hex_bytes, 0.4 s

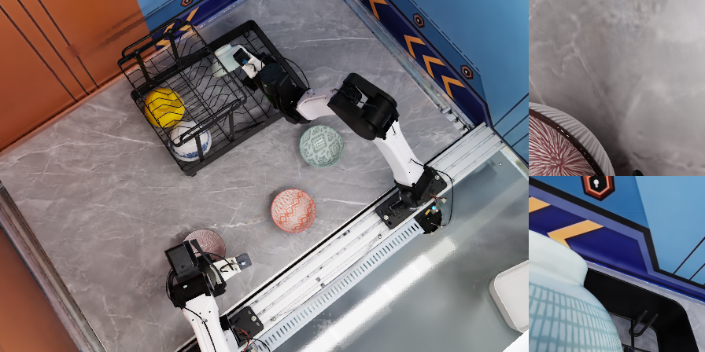R -55 1332 740, -51 22 83, 73 -41 55, 10. L -131 1376 160, 16 93 32, 40 24 -88, 15. Camera 1426, 0 96 28, 100 0 0

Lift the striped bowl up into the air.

8AA67583A7CF7FF7C1FFF7FB8038028067FB800D9D
